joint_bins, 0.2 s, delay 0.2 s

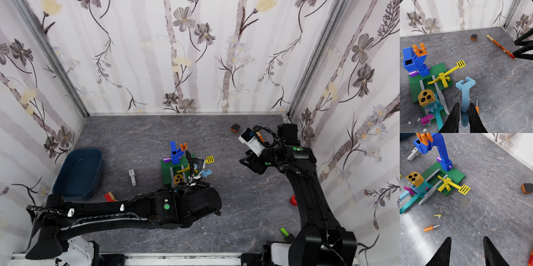R joints -5 74 65 -51 -37 -46, 314 -232 224, 45 55 -70, 77 -63 0, 36. L joints -77 94 78 -35 -48 -48, 214 -67 242, 82 -26 -51, -26 -96 6, 9. Camera -128 -65 903, 64 0 -77, 0 -100 0

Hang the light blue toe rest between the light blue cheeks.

128 128 128 128 128 128 105 126 131 130 112 131 140 0
